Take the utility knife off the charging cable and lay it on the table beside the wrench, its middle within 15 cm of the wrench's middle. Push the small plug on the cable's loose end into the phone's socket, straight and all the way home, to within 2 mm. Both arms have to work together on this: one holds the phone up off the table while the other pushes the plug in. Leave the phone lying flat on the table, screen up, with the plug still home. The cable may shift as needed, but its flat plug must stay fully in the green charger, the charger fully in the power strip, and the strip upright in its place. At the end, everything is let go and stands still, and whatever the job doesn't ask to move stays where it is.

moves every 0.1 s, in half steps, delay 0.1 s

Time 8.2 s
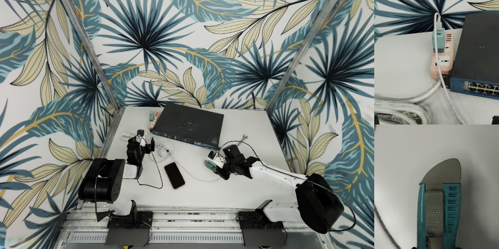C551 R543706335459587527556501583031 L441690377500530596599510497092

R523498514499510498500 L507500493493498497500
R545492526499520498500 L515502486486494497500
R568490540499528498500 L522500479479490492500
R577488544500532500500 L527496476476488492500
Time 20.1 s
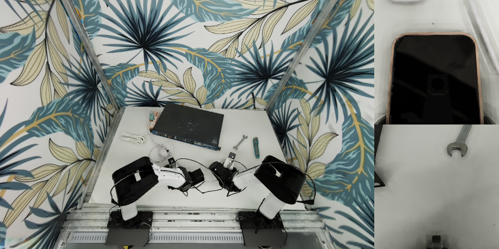C551 R564716350530555578593501463009 L487716331473580553589500546074

R504522491491496496492 L502506496
R504512488489496498492 L502490496
R504500488489496498492 L501474497
R504480488489496498492 L501448497
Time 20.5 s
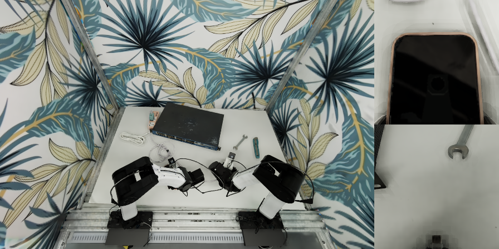C551 R564716350531554578593501463009 L487716331473580553589500546074

R505462490492498498492 L501422497
R502458492493498497492 L501426497
R500454500 L503434505
R497456507 L503452508507500500490
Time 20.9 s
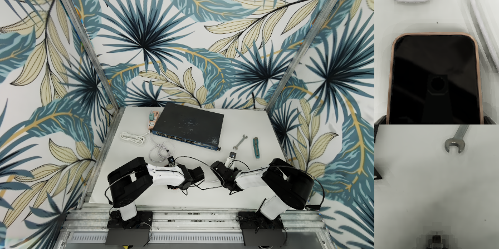C551 R565714348529560574594497465009 L487713329474583549589501546074

R496456509507502500492 L501458509510500501490
R496452512508502502492 L506458513511500498490
R494452513511502502492 L510458515512500497490
R492456514512504504492 L510462515512500497490
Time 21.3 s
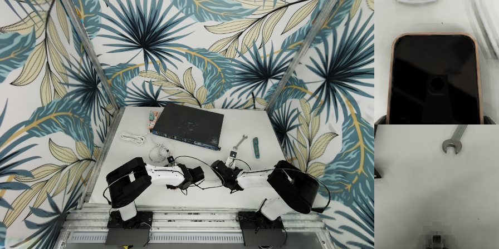C551 R565712347530562573594495466009 L486711329473584547589503546074

R492462514512504504492 L506470513511500498490
R492464514512504504492 L498484508508500502490
R493464516512504504492 L496494505
R492464517513504506492 L498498504
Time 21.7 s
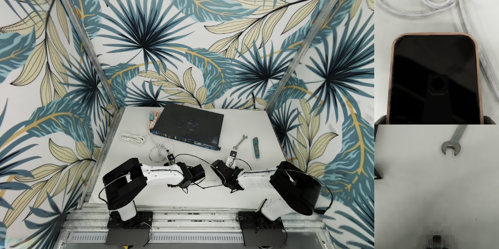C551 R566712347530562573594494466009 L487707330473582550589500546074

R493468516512504504492
R498478511510504501492
R503488505506502498492
R504494502
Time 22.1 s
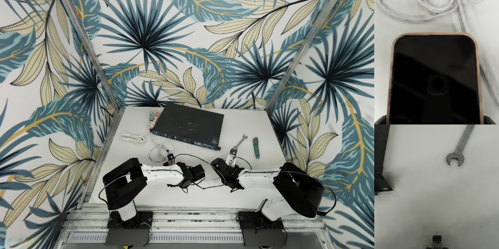C551 R564708349529560575594498465009 L486707331473581551589501546074

R503496501
hold
hold
hold
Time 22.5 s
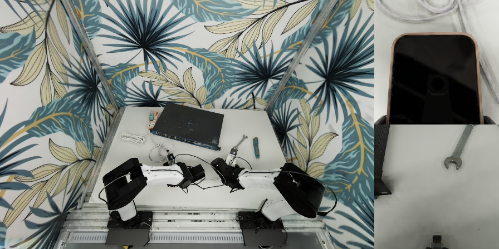C551 R565707349530558575593498464009 L486707331473581551589501546074

hold
R499502498 L509500499499508498490
R498502497500496500492 L518498498499516498490
R495502496500494500492 L529496498500530500490
R494502494500490500492 L539494499500544500490
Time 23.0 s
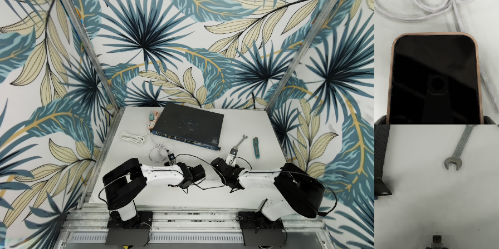C551 R565707349530558576593498464009 L488706331475581553590499543074

R487502491500484500492 L544494498498552501490
R484502489497480499492 L546496502499556503490
R476502489498476501492 L550498504497558502490
R471504488497472502492 L552500503497562502490
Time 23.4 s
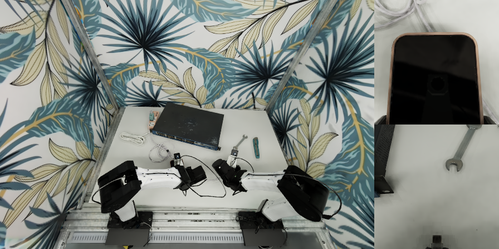C551 R565706348527557578595498469009 L494705331487580558598500522074

R470506486496470500492 L554500504496562500490
R467506485496468500492 L555498505496564498490
R466504488496468500492 L556498510495564496490
R465506486494468502492 L553498514497564495490
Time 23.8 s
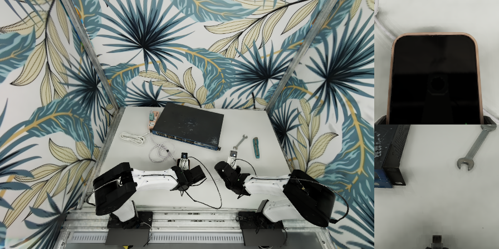C551 R563706346518557580598498479009 L500704331502581558600503493074

R465506486495468503492 L554496518497564495490
R464506485497468502492 L557494519497564492490
R464506485497468502492 L556492517498566489490
R464504485497466502492 L553490516498568489490
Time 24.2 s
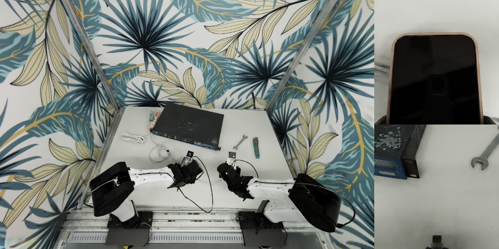C551 R560706345509557582600498491009 L504705334515583554594505467074

R463502486497466502492 L549490514500568488490
R463502486497466502492 L549486514500570486490
R463504486497466502492 L549486510500570486490
R463504483497466502492 L549484510501570483490
